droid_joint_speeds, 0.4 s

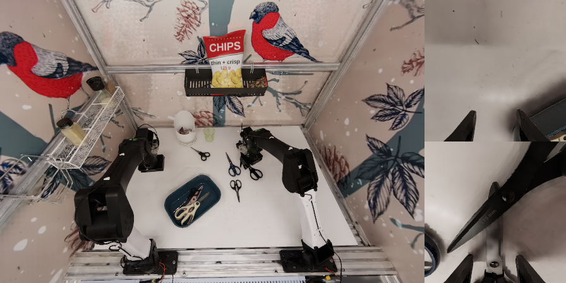R joints 22 137 115 -68 0 -11, 430 -141 13, -1 -1 -100, 51 -86 0, 45. L joints 5 96 77 -58 2 0, 350 324 123, 22 0 -98, 7 -100 2, 43. Camera -51 62 796, 64 0 -77, -1 -100 -1

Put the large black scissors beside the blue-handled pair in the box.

[0.01, -0.02, 0.06, -0.08, 0.02, 0.00, 0.53, 0.00, 0.00, 0.00, 0.00, 0.00, 0.00, 0.49]
